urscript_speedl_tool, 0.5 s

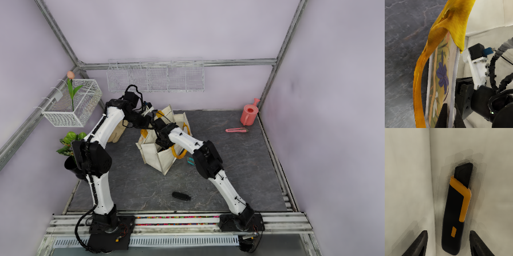R -186 822 525, -29 93 24, 81 37 -45, 51. L -235 687 561, 50 85 18, 84 -41 -37, 5. Camera 878, -1 78 63, 100 2 0

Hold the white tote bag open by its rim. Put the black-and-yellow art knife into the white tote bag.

speedl(in_tool([0.014, -0.032, -0.148, 0.06, 0.13, -0.07]), a=5) # right
rq_move(110) # right
speedl(in_tool([0.000, 0.000, 0.000, 0.00, 0.00, 0.00]), a=5) # left
rq_move(255) # left
